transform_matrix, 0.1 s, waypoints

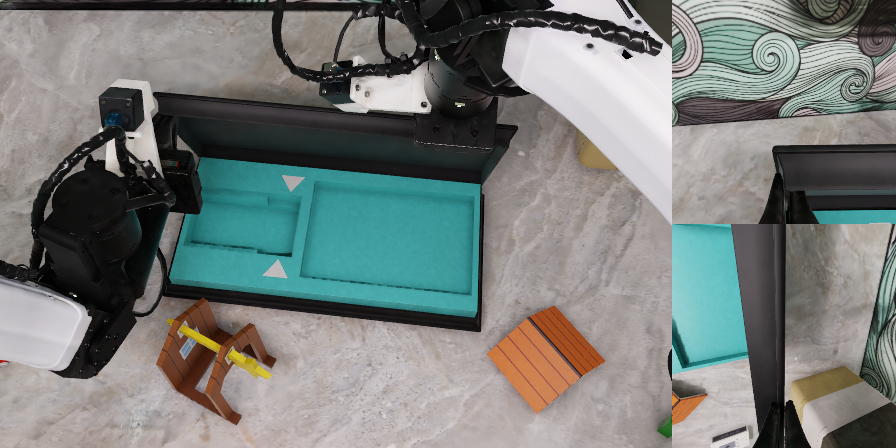R 397 -107 201, 37 -4 -93, 92 -9 37, 4. L 425 171 155, 99 -11 -7, -11 -99 0, 3. Camera -24 -11 731, 50 1 -87, 1 -100 -1
right matrix: 0.101 0.924 0.370 0.397 0.995 -0.091 -0.044 -0.107 -0.007 0.372 -0.928 0.201; gripper: 0.004
left matrix: 0.073 -0.109 0.991 0.425 -0.008 -0.994 -0.109 0.171 0.997 0.000 -0.073 0.155; gripper: 0.003

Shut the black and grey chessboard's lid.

right matrix: 0.099 0.925 0.367 0.398 0.995 -0.089 -0.044 -0.108 -0.008 0.370 -0.929 0.200; gripper: 0.000
left matrix: 0.075 -0.108 0.991 0.425 -0.013 -0.994 -0.107 0.172 0.997 -0.004 -0.076 0.155; gripper: 0.020
